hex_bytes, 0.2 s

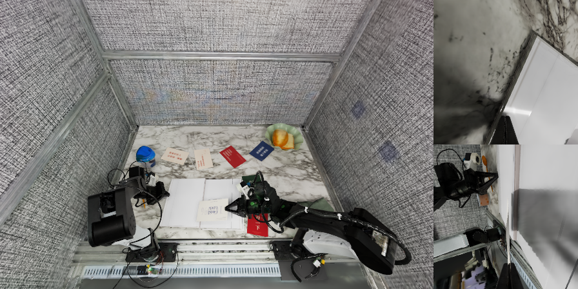R 60 760 283, -90 42 7, 42 91 -4, 1. L -233 849 384, 50 82 28, 75 -57 34, 0. Camera 868, 1 77 64, 100 -2 0

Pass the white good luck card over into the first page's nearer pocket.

7FC86E81B7FB7CC7E9FFF800800800800800800FFF
